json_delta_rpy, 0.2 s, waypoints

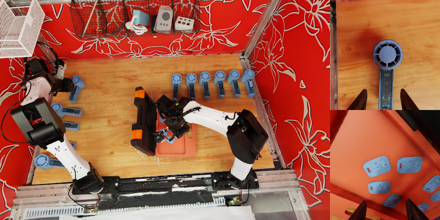R 227 -52 58, 6 3 -100, 79 61 7, 54. L 470 484 101, 54 -2 -84, -8 -100 -3, 48. Camera -103 5 888, 47 -1 -88, -3 -100 0

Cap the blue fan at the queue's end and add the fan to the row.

{"right": {"position": {"x": -7.8, "y": -7.4, "z": -10.2}, "rotation": {"roll": -1.6, "pitch": 3.3, "yaw": -0.5}}, "left": {"position": {"x": 1.9, "y": -2.4, "z": -8.1}, "rotation": {"roll": -1.6, "pitch": -0.6, "yaw": -1.5}}}
